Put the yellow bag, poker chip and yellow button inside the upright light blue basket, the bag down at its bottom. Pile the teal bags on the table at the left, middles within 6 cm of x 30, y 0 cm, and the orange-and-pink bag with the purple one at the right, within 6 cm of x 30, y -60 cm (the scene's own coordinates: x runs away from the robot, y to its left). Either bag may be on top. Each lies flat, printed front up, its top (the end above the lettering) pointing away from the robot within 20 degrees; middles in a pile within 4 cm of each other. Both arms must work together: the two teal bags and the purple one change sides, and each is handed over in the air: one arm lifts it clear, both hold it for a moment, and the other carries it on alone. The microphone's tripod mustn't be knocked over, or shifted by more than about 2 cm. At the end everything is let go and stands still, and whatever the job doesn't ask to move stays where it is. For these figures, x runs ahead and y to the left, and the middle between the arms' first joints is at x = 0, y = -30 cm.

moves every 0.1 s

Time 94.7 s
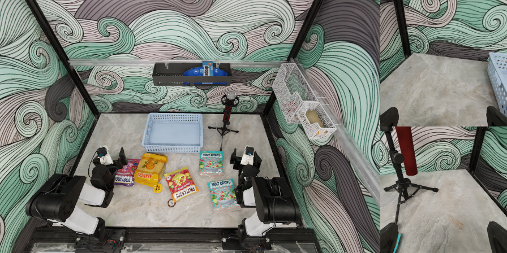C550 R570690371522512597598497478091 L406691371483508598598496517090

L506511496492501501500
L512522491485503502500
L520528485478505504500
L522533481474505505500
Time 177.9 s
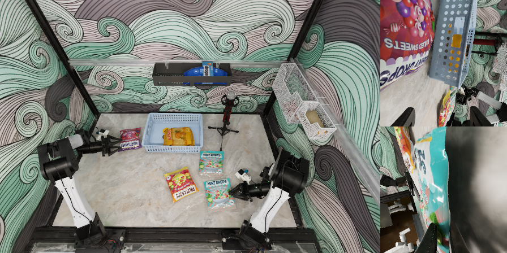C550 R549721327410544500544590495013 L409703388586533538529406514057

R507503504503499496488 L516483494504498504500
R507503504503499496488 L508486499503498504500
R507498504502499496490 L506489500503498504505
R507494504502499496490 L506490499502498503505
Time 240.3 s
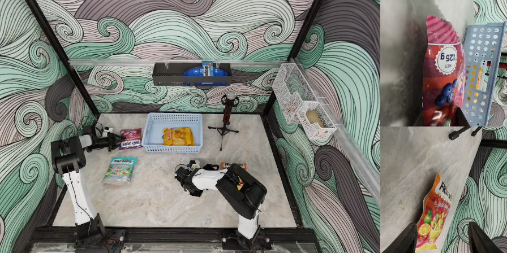C550 R534707353559547566529412537052 L405719407580538546533408519022

R479497508504488507500 L496493499499499503490
R480497506504489507500 L496491499499499503490
R481496505504490508500 L496488500499498503490
R482495505504491508500 L496486500499498503490
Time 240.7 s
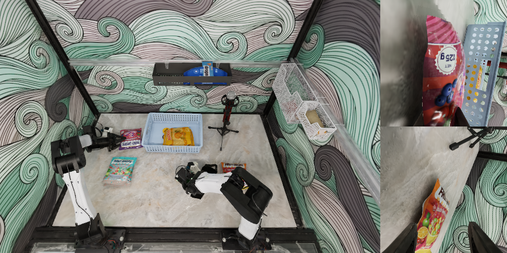C550 R532707354553546571525412540053 L405719407580539545533408520022

R483496505504493509500 L496486500499498503490
R485498505504495509500 L496486500499498503490
R486499504504496509500 L496487501500499503490
R487500504503497509500 L496487501500499503490
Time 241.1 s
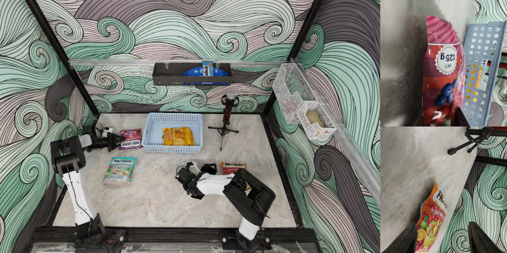C550 R531706354551546573523411540053 L405718406580539545533408521022

R487500503503498509500 L496487502500499503490
R488500503503498508500 L496487502501499503490
R490501503502499507500 L496488503501499503490
R494501502502499505500 L496489504502499502490
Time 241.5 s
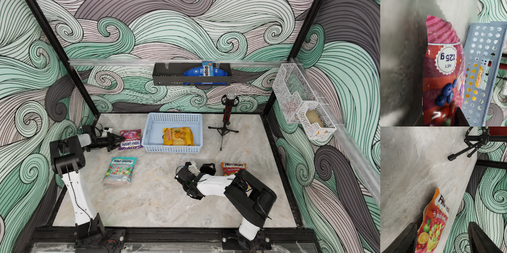C550 R529706355547547575527412538053 L405717406579542544534409524022

R496500502501500504500 L496491504503499501490
L497492504504500501490
L498493504504500500490
L498494504503500500490
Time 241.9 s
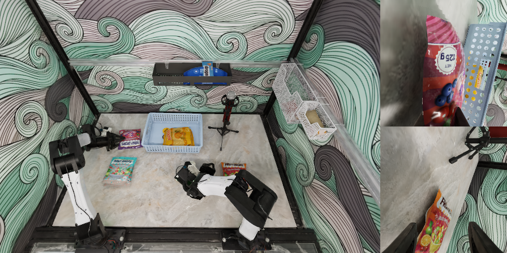C550 R528706355546548575529412538053 L405717406579543545535410524022

L498495503503500500490
L499496503
L499497502
L500498501
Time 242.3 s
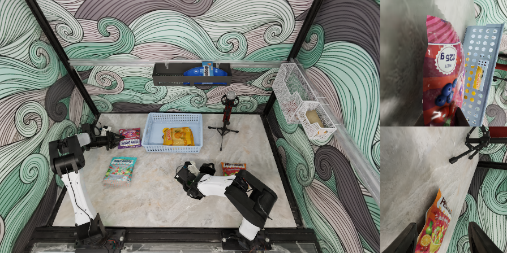C550 R528706355546548575529412538053 L404716407578543546536409522022

hold
hold
hold
hold
R495497501500495500500 L495490495499501496490
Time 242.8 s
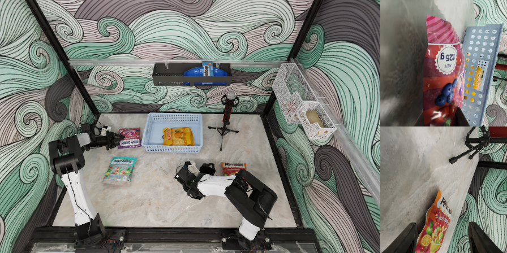C550 R528706355545548575530412538053 L404716407578542546536409522022

R490494502501489500500 L490480492499501495490
R486492502501485500500 L483469489499501494490
R484492501501482500500 L481463487500501494490
R482493501501480500500 L485459485500502494490
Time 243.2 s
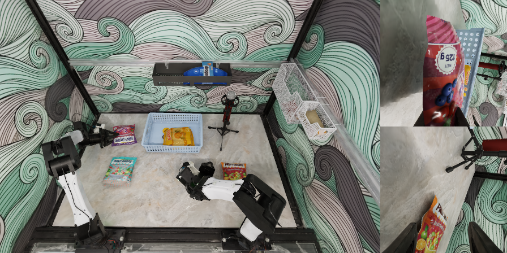C550 R525703355536547581526412540053 L397706406579539548532408521022

R482494501502479500500 L491458483500502493490
R482493500502478500500 L501459481500504493490
R480492500503478500500 L509459480500505494490
R480491500503477501500 L520461480500507495490
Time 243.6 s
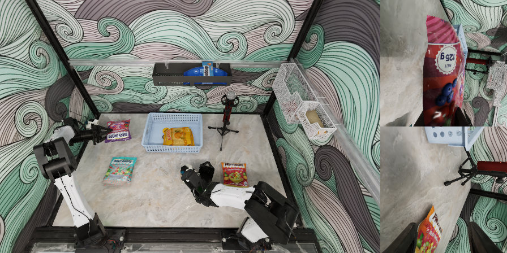C550 R522701355519546586518412543053 L395693403581535548530406517022

R481491499503477501500 L527463479499508495490
R482492499504477501507 L536469478499510496490
R482491499504477501507 L542474478498511496490
R483492500505478501507 L548480478498512496490
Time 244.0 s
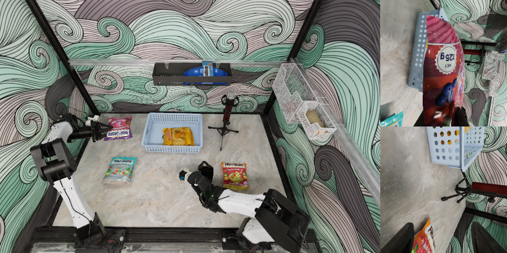C550 R518699353501545589510411545059 L402681398584533543530406512022

R484491500505478501500 L550484477497512496490
R484491499505478501505 L549489476496511496490
R483491498506477502500 L548493476495511496490
R483491497506477502505 L548496476495512497490
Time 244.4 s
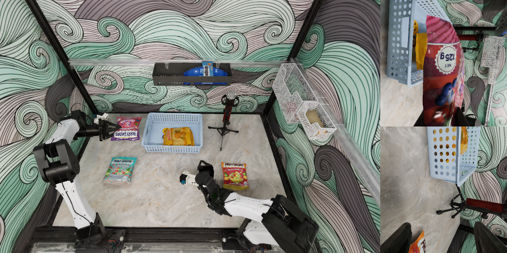C550 R515697353483543589502410543065 L416675393589532533531405508022

R483491496506477502500 L547497476496512497490
R483490496507477502506 L548499475496512497490
R483489495507476502500 L547500474495512497490
R484490494507476502505 L547501474496512498490
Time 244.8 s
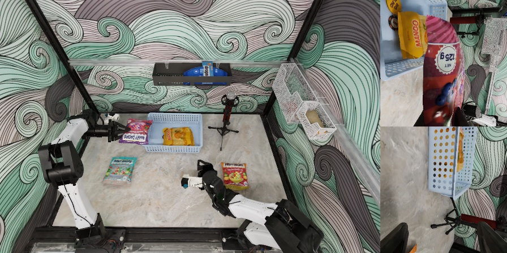C550 R512696352467540586496409541071 L429673387592532523532405504021

R484490493508476502500 L546503475496512498490
R483490492508475503505 L546506474496512498490
R483490491508475502500 L545507475496513498490
R484489490509475503500 L544510474497513498490
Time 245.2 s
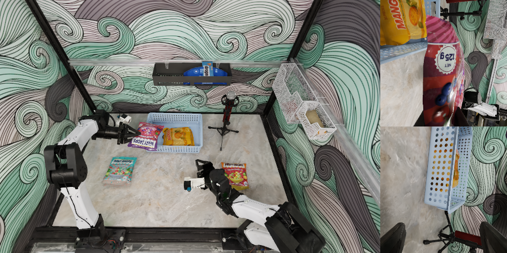C550 R510694351451536579490407536076 L443672380594532510532405501021

R484489489509475503500 L543511474497513498490
R485490487509475502500 L542514473498513498490
R485490487509475502500 L542515473498513498490
R486493486509474502500 L541518473499513498490
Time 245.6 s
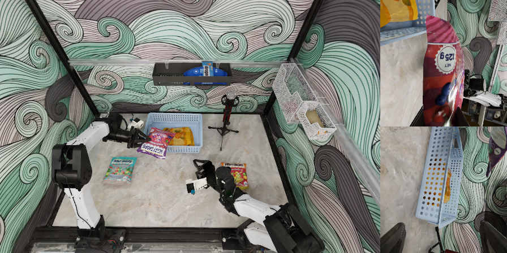C550 R507692350435530570486405528076 L456675372595531498531405497021

R487494486508474502500 L540520473499513498490
R488495486508475501500 L536521475498512498490
R488493486508477502500 L531520478498511498490
R489491488508480502500 L525520481498509498490
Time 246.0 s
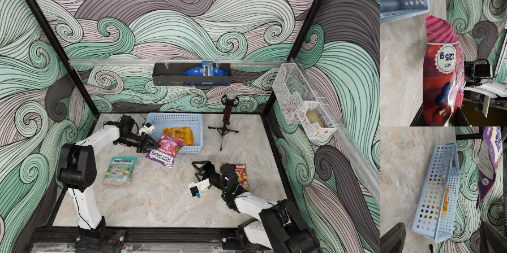C550 R506692347423528557482404523076 L466679366594531487530405491021

R490491491508485502500 L516518486497506499490
R492490495508487502500 L513520487495505499490
R494492497507489502500 L512520487494505499490
R496493499506490502500 L513521486494505500490
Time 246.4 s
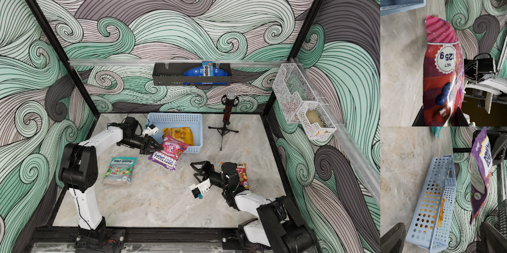C550 R504691346417525550481403518076 L470680363594530484529405489021

R496493499506491502500 L513522486493505500490
R497493499506491501500 L512522487493505500490
R497494499505492501500 L511522488492504500490
R497494499505492501500 L510523488492504500490
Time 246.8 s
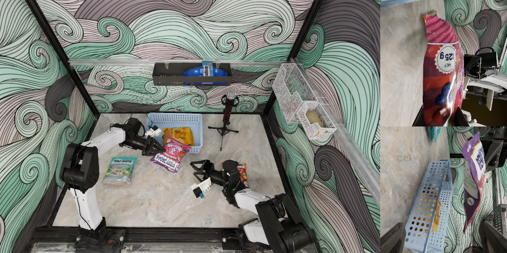C550 R504689346415523546482403514076 L472681362594530482528405487021

R497498498504492501500 L510525487492505501490
R498499498503494501500 L508524489491504501490
R499498499503495501500 L507522490491503501490
R499496499504496501500 L505520492492502501490
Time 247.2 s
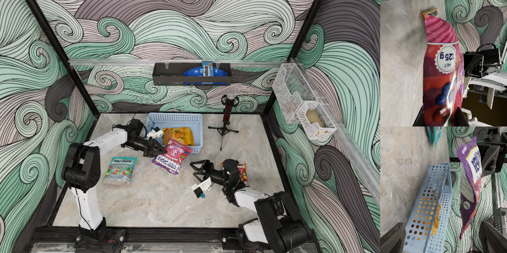C550 R504690346413523543481403514076 L473682361593530480528405487021

R499497500504497501500 L504519492492502501490
R499498500503498501500 L504519492492502501490
R499498500 L504519492492502501490
L504517492492502501490
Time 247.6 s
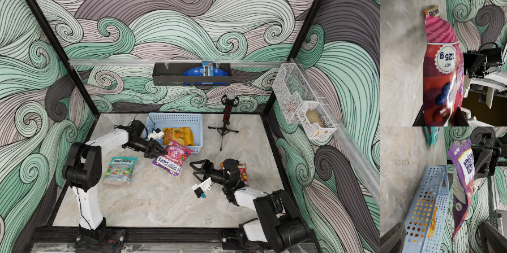C550 R503689346412521542482402511076 L474685360593530478528405489021

L502511495495501500490
L500504497
hold
hold
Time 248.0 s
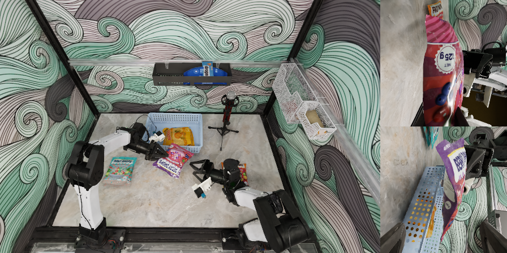C550 R503689346411520542482402510076 L475687359593529476528404493021

hold
hold
hold
R497502505500499500500
R494502511500498500500
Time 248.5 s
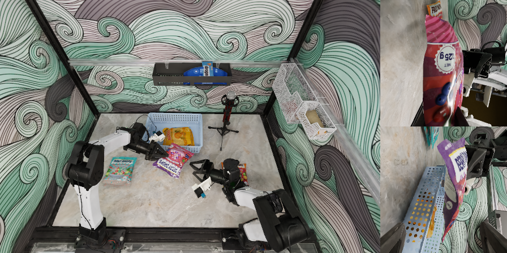C550 R503689347411521542482402511076 L475687359593529476528404492021

R487503517
R482500518
R485499512
R483498507501499500500
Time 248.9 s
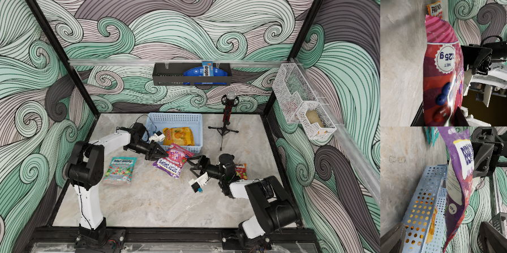C550 R499691352411521540481402510076 L475687359593529476528404492021

R483497504
R482498504
R484500504499500500500
R487502504
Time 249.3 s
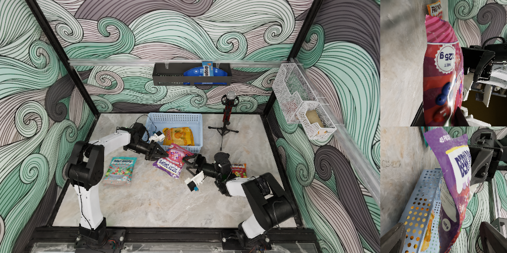C550 R495690353410521539481402509076 L475687359593529476528404493021

R491501503
R491500502499500500487
R490499502500500500487
R488499502500499500492
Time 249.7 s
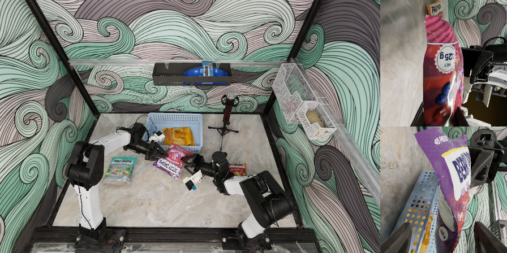C550 R492690354410521539481402509064 L475687359593529476528404493021

R489501501
R493501501499500500460
R495501500499501500460
R497501500499501500460
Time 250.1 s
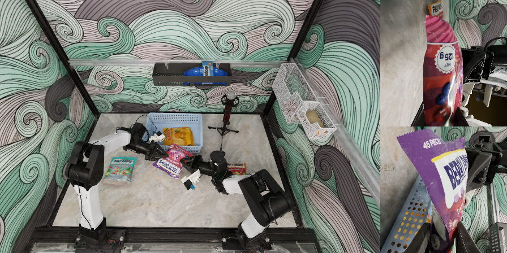C550 R491689354410520538481402508025 L475687358593529476528404493020

R497504499498501500474
R497503499498501500478
R497503499498501500478
R497503499498500500478
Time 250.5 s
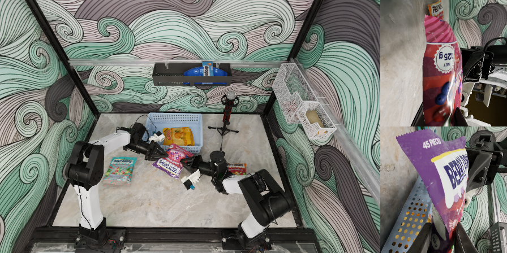C550 R491689354410520538481402508023 L474687358593529476528404493020

R498503499
R498502499 L501498501
R499502499 L501498501
R499502499 L501498501
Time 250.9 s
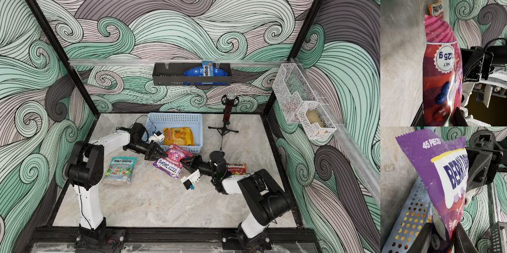C550 R490689354410520538482402509023 L474687359593529476528404493020

R499502499 L501498500
R499502499 L501498500
R499502499 L501498500
R500502499 L501498500
R500502499 L502499500
R500502499 L501499500
R500502499
R500502499
R500502499
R500502499 L501499500500501500527
R501502499 L500499500500501500527
R506501501499507499490 L495499502500501500522
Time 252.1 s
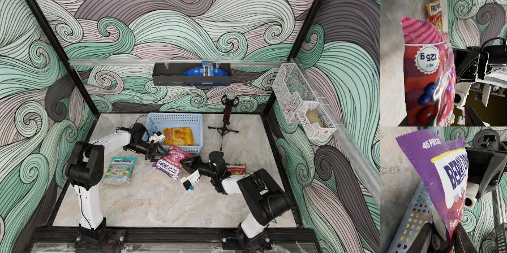C550 R490691354410522538480403512024 L475687358593528476527404493045

R513495505500515499490 L488501505
R520494506498522498490 L478502508
R527497507496528497490 L469506509
R533501508495532497490 L468511510497495502500
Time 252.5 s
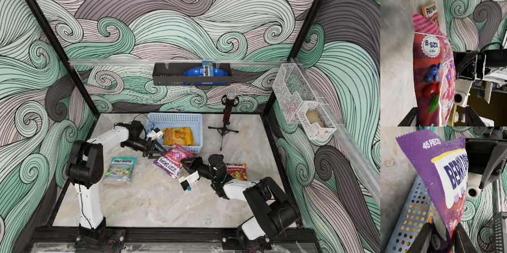C550 R492689353417525551481403516024 L471683361593528477525404488045

R535500508495533497490 L473515507495493503500
R535493508497533499490 L481516503494492503500
R535482509501533501490 L485513504496491504500
R535477510503534502490 L484507508498489504500
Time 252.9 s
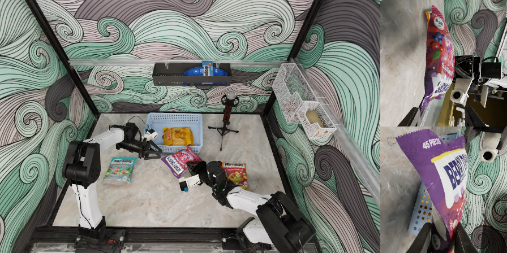C550 R499691352436535569480406529024 L467684361595526482525403493045

R536478510503534502490 L483505512499488504500
R537480509502535502490 L483506513498487504500
R538480509502535503490 L482508513497487505500
R538477509503535504490 L482509512497486505500
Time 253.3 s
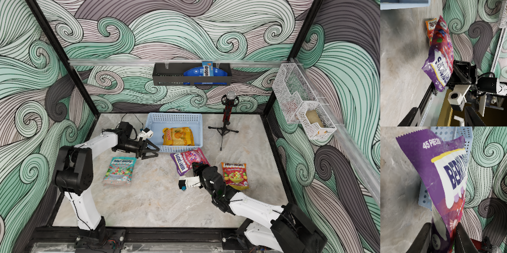C550 R507691351459541582484409537024 L464682362596525491525403495045

R538473511504535505490 L482508513497486505500
R537469511505535506490 L481509513498486505500
R536468510506535507490 L481509514498486505500
R537471508506535507490 L481511512498485506500
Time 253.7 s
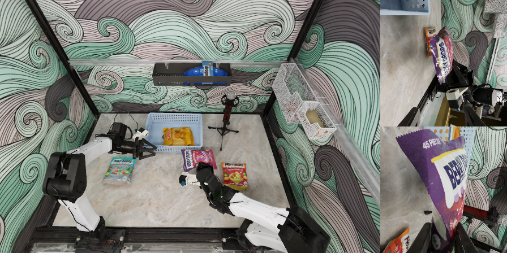C550 R515689351484543589492410543024 L461680362597524500524403498045

R537475506505536507490 L481512511497485506500
R538479505505536506490 L481512510498485507500
R538483505505536506490 L481512512498484507500
R539488503505535505490 L483515513498486507500
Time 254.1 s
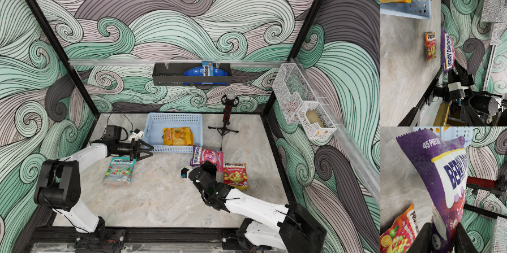C550 R523688351510545589505411545024 L458678361597523507523403502045

R540490502505535504490 L486516514498489507500
R539491502506535504490 L488517515498491507500
R538492501507534504490 L489518514498492507500
R539495501507534503490 L489518513498492507500
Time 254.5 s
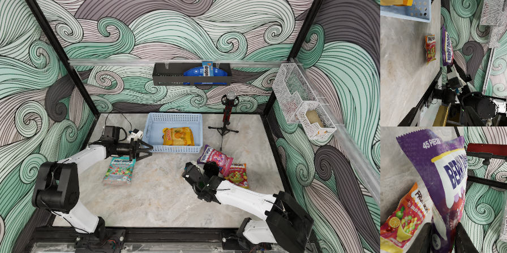C550 R530689351535548581518412544024 L458678362597524509523403502045

R540496500507534502490 L489518513498492507500
R541497501508534501490 L490517511498493506500
R541497500508534500490 L494515507498495505500
R539498499508533499490 L497512504498497503500
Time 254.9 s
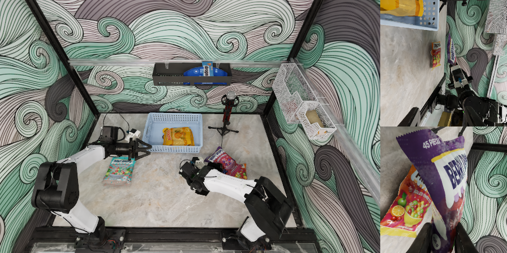C550 R538693351557549566532413538024 L455680364595528515528404504045

R536499499508532498490 L499509502
R534500498507531497490 L500505501
R532501497506530496490
R528503496505530496490
